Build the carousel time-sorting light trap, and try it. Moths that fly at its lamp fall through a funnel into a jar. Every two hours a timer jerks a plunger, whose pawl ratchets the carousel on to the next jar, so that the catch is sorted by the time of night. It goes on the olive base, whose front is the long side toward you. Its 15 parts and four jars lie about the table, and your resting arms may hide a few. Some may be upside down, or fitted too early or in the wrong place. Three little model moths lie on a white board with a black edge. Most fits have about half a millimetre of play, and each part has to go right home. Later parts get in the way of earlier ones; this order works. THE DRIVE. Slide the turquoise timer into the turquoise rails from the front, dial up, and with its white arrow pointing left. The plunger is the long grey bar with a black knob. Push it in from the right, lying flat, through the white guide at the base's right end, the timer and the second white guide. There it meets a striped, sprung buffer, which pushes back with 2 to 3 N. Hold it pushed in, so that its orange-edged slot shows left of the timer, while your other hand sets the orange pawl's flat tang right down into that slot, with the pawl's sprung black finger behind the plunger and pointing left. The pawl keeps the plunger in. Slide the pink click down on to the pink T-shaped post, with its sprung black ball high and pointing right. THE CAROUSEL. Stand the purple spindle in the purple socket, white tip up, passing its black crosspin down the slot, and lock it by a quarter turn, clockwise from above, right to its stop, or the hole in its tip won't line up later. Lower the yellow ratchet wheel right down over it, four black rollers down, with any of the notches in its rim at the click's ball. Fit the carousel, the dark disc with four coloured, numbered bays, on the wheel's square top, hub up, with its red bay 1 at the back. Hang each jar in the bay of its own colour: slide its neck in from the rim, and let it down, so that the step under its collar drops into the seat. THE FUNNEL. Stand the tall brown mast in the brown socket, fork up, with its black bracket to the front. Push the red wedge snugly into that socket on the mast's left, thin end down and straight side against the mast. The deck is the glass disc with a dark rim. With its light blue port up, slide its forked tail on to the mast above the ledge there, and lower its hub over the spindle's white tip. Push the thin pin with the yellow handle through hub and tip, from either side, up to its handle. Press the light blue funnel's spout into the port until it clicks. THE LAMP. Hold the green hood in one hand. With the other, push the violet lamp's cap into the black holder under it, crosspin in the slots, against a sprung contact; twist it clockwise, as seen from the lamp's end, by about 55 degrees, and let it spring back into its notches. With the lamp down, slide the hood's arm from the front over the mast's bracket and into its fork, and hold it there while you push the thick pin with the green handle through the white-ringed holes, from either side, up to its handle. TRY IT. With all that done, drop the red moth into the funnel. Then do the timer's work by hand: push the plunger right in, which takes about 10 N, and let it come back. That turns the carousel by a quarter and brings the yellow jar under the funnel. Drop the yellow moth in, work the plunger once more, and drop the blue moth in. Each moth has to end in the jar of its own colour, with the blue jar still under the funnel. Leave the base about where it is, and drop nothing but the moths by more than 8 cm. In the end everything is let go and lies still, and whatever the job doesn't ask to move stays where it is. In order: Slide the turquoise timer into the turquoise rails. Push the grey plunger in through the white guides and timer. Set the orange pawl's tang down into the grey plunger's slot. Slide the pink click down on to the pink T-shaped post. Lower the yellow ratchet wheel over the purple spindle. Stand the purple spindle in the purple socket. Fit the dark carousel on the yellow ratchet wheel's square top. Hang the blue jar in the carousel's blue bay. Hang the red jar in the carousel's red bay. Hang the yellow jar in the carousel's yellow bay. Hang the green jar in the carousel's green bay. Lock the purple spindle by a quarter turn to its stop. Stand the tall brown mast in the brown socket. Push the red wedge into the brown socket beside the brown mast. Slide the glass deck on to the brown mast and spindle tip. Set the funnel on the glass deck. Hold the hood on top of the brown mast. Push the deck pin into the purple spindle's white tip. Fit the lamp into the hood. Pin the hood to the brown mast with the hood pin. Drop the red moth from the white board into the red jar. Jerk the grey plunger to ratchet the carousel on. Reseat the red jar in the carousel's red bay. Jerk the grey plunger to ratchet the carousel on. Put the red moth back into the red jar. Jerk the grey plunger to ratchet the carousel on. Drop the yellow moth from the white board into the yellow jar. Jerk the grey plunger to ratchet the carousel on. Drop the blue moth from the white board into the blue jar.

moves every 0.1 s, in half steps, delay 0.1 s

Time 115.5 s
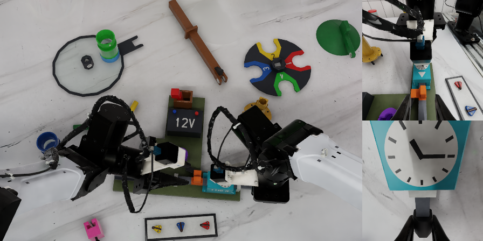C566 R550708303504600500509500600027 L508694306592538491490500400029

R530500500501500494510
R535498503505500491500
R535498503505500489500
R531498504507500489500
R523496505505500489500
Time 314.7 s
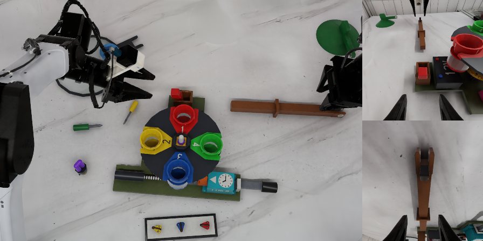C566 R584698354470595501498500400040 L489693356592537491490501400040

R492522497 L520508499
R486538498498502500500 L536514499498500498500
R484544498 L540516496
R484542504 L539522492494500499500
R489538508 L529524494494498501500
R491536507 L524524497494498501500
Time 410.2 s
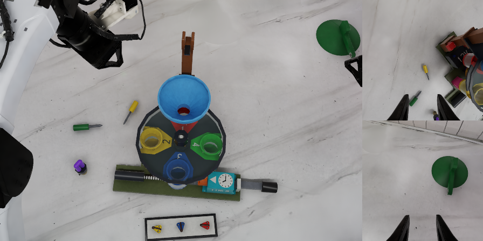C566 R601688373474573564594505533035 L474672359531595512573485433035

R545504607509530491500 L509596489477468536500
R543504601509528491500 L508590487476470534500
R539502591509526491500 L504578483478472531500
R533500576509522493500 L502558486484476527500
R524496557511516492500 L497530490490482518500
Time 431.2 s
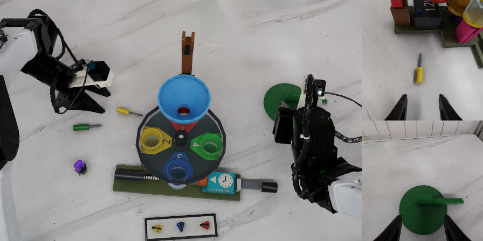C566 R567696348510551585599500489056 L462703351571567481480494402039

L507490505510502482500
L505492503506500485500
L505490503504500485500
L503492504502500488500
L502494502501500492500
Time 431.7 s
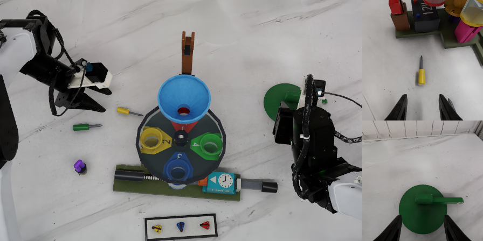C566 R567696348510552585599500489056 L463703352575564483478499402039

hold
hold
hold
hold
hold
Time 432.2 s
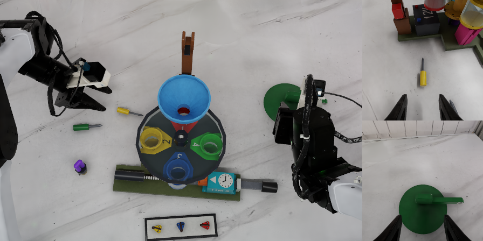C566 R567696348510552585599500489056 L463703352576562483478500402039

hold
hold
hold
hold
hold
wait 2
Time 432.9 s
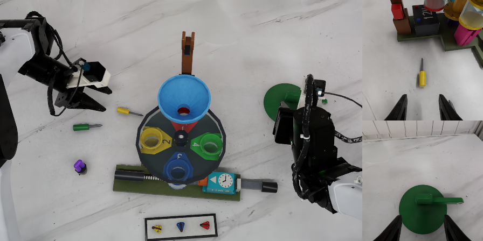C566 R567696348510551585599500489056 L463702352576562482478499402039

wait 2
R503512520 L516516498
R507520533 L528526496
R505522538 L532530496
R498512545 L535532493
R491494550510498503500 L532528498
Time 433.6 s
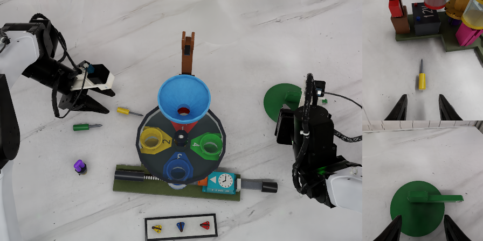C566 R570702349512555582599498487056 L466705351576563482478498402039

R491490552513498504500 L528526500
R491490540510498503500 L521518503
R493492535508498503500 L518516501
R493492533508498503500 L518514499
R493494535508498503500 L520516497
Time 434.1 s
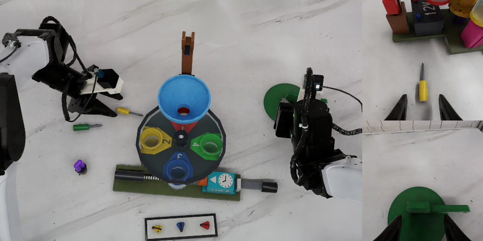C566 R570702354511553584599498488056 L469708351575563482479498402039

R493498535506500503500 L524516497
R493498535506500503500 L524516499
R493494533506498503500 L520512497
R493492525506498503500 L514508500
R493492521506498501500 L510506499
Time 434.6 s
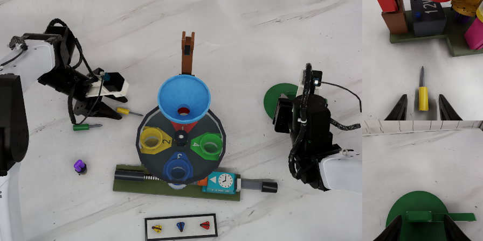C566 R570703357511553584599499487056 L471710350575563482478498402039

R493494519506498501500 L510504499
R493494519 L510504497
R492494517 L510504497
R494494515 L508502499
R495496509 L506496501
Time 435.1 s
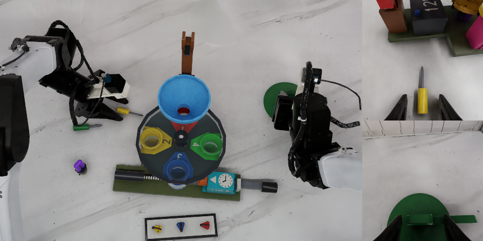C566 R570703359510551585599499488056 L472712350575563482479498402039

R497498505 L505494503
L502496502
L502496500
L500496500
L500496500
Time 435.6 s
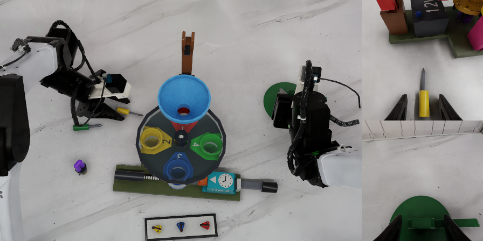C566 R569703359510551586599500488056 L472712350576563483479499402039

L500496500
L500496500
L500496500
L500496500
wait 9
R500500500500502500460 L500496500502500498460
R500500500500502500460 L500496500502500498460
R502500500500502500463 L500498500500500498482
R502500500500502500470 L500498500500500500490
R502500500500502500470 L498498500500500500490
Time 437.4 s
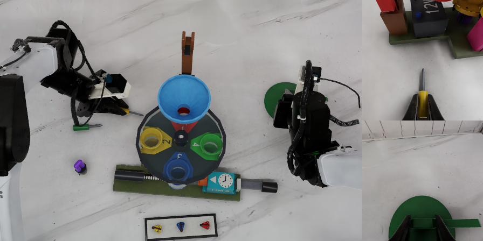C566 R569703359510551586599500488031 L472711350576562483479499402011

R502500500500502500470 L498498500500500500490
hold
hold
hold
hold
hold
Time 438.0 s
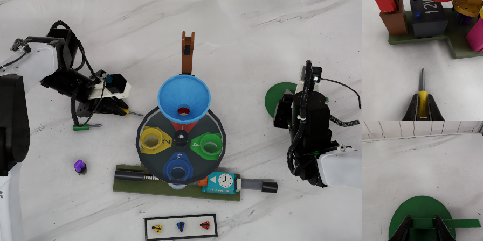C566 R570703359511551586599500487031 L472711350576562482479498402011

hold
R500464498 L502460500
R500426498500498498490 L504422497
R502414484500488498490 L503398495
R502416469500480498490 L503390495502498498490
R501444453495472497490 L506400487
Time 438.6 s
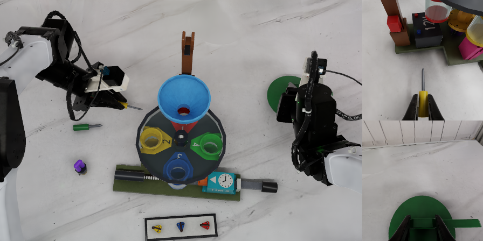C566 R570690359509548587599501490031 L472698350576563485479502402011

R500482460489476495490 L506440483492498499490
R497498452487470494490 L507446479490498499490
R496506446487466494490 L509440475490496497490
R499496437489462495490 L510422472492494497490
R495492450494470497490 L509432481495494497490
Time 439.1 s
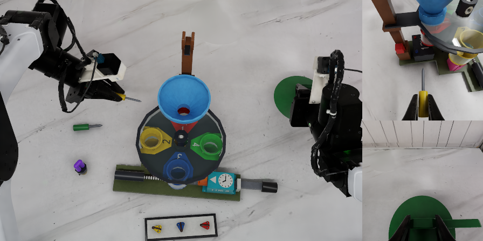C566 R572685352498551586600499503031 L473684346577561484479500402011

R488488445494464497490 L517442465495492493490
R487490435489456495490 L523456448492490489490
R491494437489460495490 L521474451491492491490
R490488429491456495490 L526486452496490488490
R483488422489448495490 L528500454498488486490
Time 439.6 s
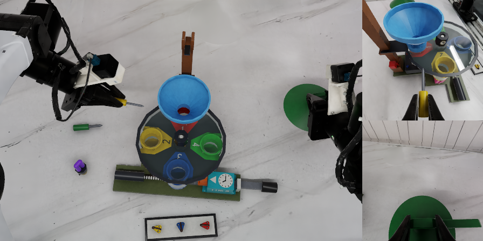C566 R573679343485553584598497519031 L476673336581557486483500402011

R486480413490442497490 L532510439496486484490
R483468409492438497490 L534506443500484484490
R475458409492434499490 L542512466504486485490
R470458405492430499490 L546522485504488487490
R468462400492430501490 L550534511505492491490
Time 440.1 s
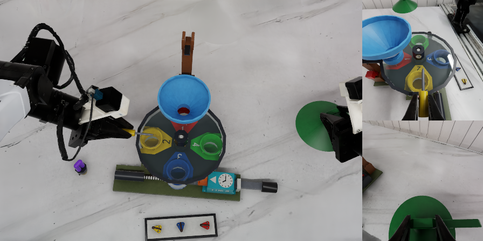C566 R577672330467558574590496544031 L483675320586550489488498401011

R465466394490428503490 L549544519503492494490
R461470396491432505490 L534532526503492495490
R460472403491436507490 L520520527506494497490
R459476411493444509490 L508510527506494497490
R460482431498458512490 L505510522
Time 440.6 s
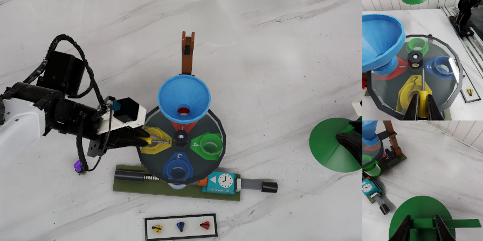C566 R579666317449565557572495569031 L488679320587549490490498401011

R461480439498464514490 L503512518
R464478446500470514490 L504512516
R472472456500474514490 L502512512
R472474460502478514490 L501512508
R472476461500480516490 L501514504
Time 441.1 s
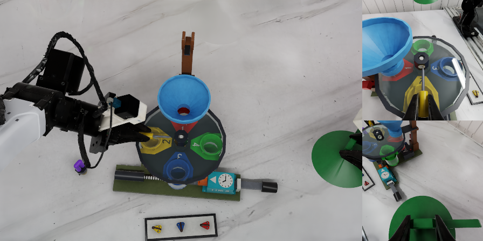C566 R578664310442567547560495580031 L489679322587548492491501400011

R472476461500482516490 L500510500
R473474463500484516490 L500506500
R473474467500484516490
R472476474499488518490
R475480477499492518490
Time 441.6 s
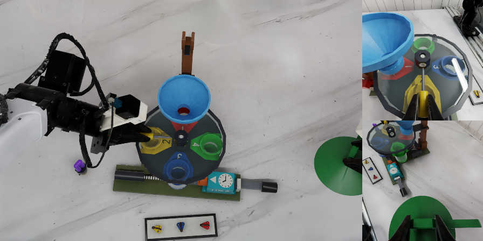C566 R578663307439567542553496585031 L489680322587548492491500400011

R475482481499496518490
R475480483501498518490
R476480485501498518490
R476480487501500518490
R478482489500500516490
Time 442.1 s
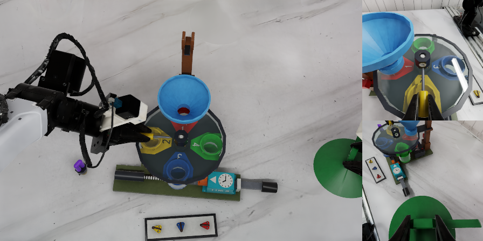C566 R577662305437566541552497585031 L489680322587548492491499400011

R482486490500500512490
R489490493501500508490
R493494495
hold
hold
